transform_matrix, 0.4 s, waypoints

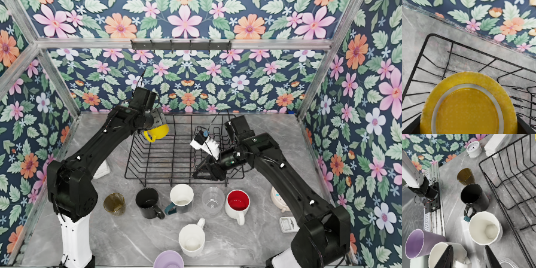R 260 -54 250, -5 82 -57, 87 -24 -42, 34. L 514 125 206, 64 -6 -76, 23 -93 27, 83. Camera -115 -57 900, 63 -1 -78, -1 -100 1
right matrix: 0.483 0.874 -0.049 0.260 0.521 -0.243 0.818 -0.054 0.703 -0.421 -0.573 0.250; gripper: 0.034
left matrix: 0.728 0.234 0.644 0.514 0.355 -0.933 -0.062 0.125 0.586 0.274 -0.762 0.206; gripper: 0.083

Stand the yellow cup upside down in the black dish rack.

right matrix: 0.265 0.955 -0.136 0.247 0.788 -0.133 0.602 -0.060 0.556 -0.266 -0.787 0.211
left matrix: 0.706 0.242 0.666 0.554 0.171 -0.970 0.171 0.138 0.687 -0.006 -0.726 0.194; gripper: 0.041
